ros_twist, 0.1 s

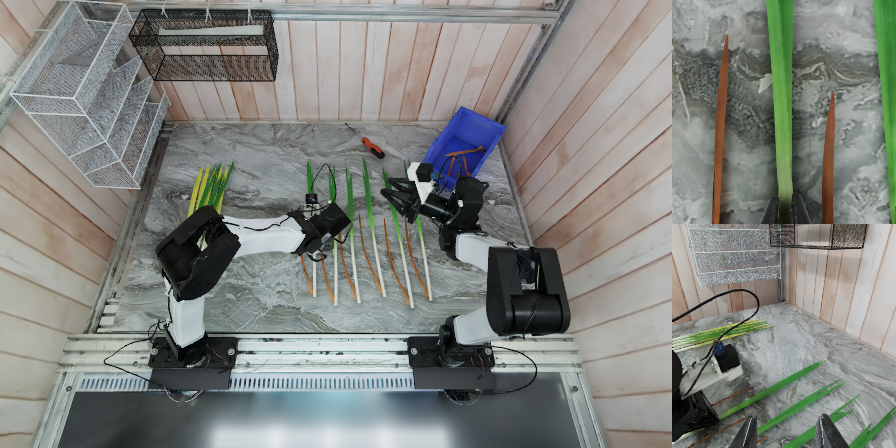R 346 -160 199, 51 86 -6, 86 -52 -2, 31. L 306 30 14, 50 4 -86, 5 -100 -1, 8. Camera -140 -26 895, 48 -1 -88, 0 -100 1

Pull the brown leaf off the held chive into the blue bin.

right_twist: {linear: {x: 0.000, y: 0.000, z: 0.000}, angular: {x: 0.00, y: 0.00, z: 0.00}}
right_gripper: {position: 0.032}
left_twist: {linear: {x: 0.008, y: -0.009, z: 0.128}, angular: {x: -0.28, y: -0.01, z: -0.11}}
left_gripper: {position: 0.005}
